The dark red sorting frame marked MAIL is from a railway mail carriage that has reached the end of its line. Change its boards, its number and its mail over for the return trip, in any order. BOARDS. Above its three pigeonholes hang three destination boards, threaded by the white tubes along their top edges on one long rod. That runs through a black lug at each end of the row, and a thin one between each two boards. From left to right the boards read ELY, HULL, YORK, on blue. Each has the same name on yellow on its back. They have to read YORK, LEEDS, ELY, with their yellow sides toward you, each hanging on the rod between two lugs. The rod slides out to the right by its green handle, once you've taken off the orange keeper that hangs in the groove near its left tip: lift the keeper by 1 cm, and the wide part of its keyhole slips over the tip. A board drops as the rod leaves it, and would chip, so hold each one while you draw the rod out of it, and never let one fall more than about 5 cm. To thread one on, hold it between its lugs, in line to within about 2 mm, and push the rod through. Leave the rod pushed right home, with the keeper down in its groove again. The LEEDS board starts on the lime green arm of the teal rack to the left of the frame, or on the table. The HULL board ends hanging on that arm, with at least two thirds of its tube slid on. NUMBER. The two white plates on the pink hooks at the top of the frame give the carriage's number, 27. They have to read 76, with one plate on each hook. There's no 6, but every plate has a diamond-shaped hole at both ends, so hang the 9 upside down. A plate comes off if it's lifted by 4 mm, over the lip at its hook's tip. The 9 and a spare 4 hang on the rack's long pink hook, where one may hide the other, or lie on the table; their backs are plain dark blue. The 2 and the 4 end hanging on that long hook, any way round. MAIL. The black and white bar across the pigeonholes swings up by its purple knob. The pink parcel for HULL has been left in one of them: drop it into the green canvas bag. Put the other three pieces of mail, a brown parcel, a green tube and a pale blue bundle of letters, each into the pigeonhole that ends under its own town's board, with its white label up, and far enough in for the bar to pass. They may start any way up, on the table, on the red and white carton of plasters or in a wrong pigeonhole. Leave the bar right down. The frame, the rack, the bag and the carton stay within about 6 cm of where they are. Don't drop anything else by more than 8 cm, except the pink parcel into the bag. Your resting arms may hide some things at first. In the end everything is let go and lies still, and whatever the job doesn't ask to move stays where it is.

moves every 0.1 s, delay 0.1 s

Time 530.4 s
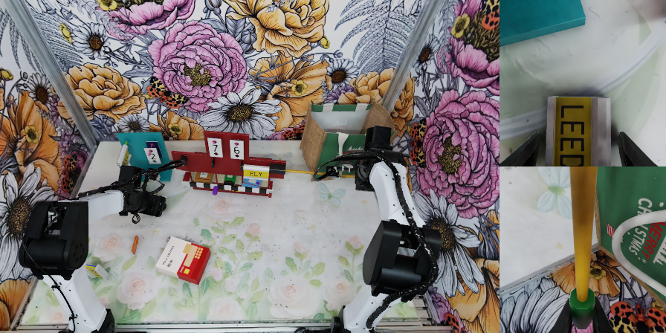C550 R593678390527584547510449585018 L420719392512587548597500476075

L500500501500500500469
L500500500500500500483
L500500500500500500490
L500500500500500500490
L500500499500500500490
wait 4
L498491495498498500490
L496481490496497500490
L493457502506488500490
